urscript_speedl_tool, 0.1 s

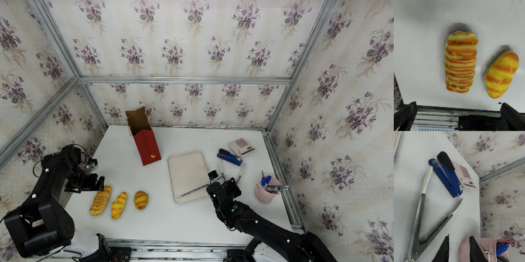R 167 739 370, 34 39 85, 65 -75 9, 24. L -471 744 326, 0 100 -2, 100 0 3, 94. Camera 873, 1 73 68, 100 -1 0

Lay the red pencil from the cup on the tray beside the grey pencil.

speedl(in_tool([-0.062, 0.102, 0.009, -0.40, 0.06, 0.57]), a=5) # right
rq_move(190) # right
speedl(in_tool([0.000, 0.000, 0.000, 0.00, 0.00, 0.00]), a=5) # left
rq_move(1) # left
